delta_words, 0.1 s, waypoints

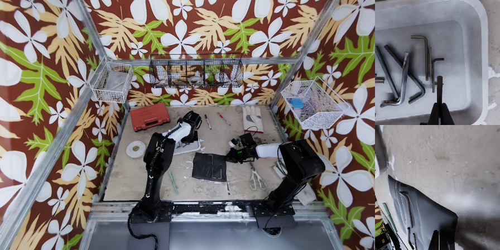R 216 875 405, -69 72 9, 72 69 -9, 0. L -2 839 517, 1 97 23, 100 -2 6, 4. Camera 892, -1 79 61, 100 2 0

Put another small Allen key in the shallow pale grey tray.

R right 7 down 17 near 4 tipnear 1 tipright 5 L down 30 near 3 tipnear 3 tipleft 2 close 4
